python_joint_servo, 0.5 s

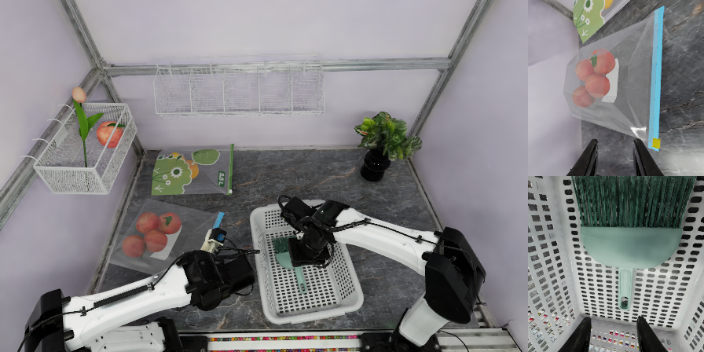R joints 48 96 71 -58 -6 39, 203 -52 100, 0 17 -99, 14 -98 -17, 43. L joints -63 64 47 -79 -52 -42, 179 242 169, 65 42 -63, -14 -76 -64, 29. Camera -125 53 875, 64 -1 -77, -2 -100 -1
right.servo_j([0.837, 1.669, 1.239, -1.021, -0.106, 0.686])
right.gripper.move(0.043)
left.servo_j([-1.091, 1.110, 0.821, -1.379, -0.907, -0.731])
left.gripper.move(0.029)

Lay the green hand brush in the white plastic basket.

right.servo_j([0.838, 1.587, 1.473, -1.370, -0.103, 0.691])
right.gripper.move(0.044)
left.gripper.move(0.030)
